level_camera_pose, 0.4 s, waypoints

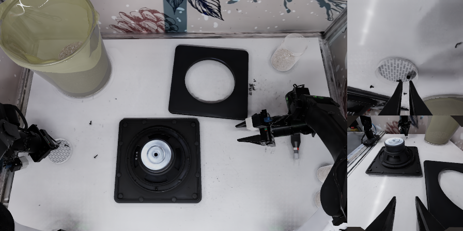R 196 751 187, -88 48 -5, -6 0 100, 41. L -407 817 166, 20 97 14, -65 3 76, 15. Camera 848, -1 95 31, 100 1 0
R549688297412548495494500600041 L398704292520597514435503576015

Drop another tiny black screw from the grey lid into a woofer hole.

R549688297412548495494501600040 L397708293519597515434502575014
